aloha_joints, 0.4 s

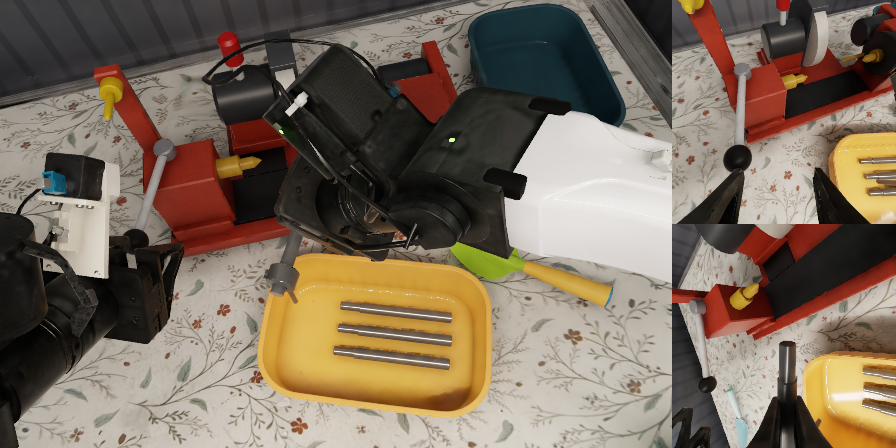R joints 43 95 78 -36 3 74, 322 -6 179, 46 39 -80, -38 -73 -57, 12. L joints -28 64 46 -19 -3 -5, 314 147 193, 72 -33 -61, -39 -92 4, 54. Camera 61 -12 625, 48 -4 -88, -22 -97 -8
[-0.483, 1.122, 0.809, -0.336, -0.045, -0.084, 0.58, 0.747, 1.650, 1.363, -0.634, 0.044, 1.297, 0.13]

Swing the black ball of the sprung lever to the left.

[-0.412, 1.325, 0.980, -0.535, -0.106, -0.125, 0.58, 0.709, 1.762, 1.577, -0.953, -0.084, 0.910, 0.00]
